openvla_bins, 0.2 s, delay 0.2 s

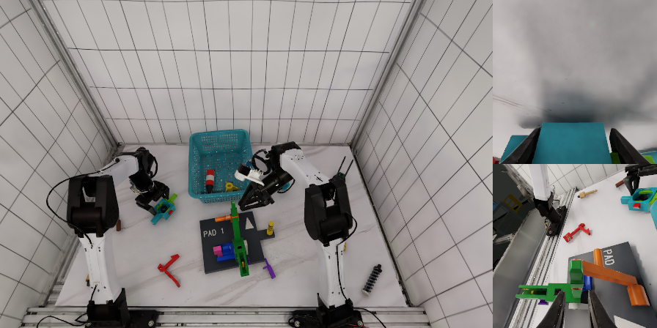R -10 131 811, -79 61 5, -19 -32 93, 22. L -334 165 987, 23 72 65, 50 -66 56, 64. Camera 886, 0 -65 -76

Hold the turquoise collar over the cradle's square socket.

128 128 128 128 128 128 59 128 128 128 128 128 128 126
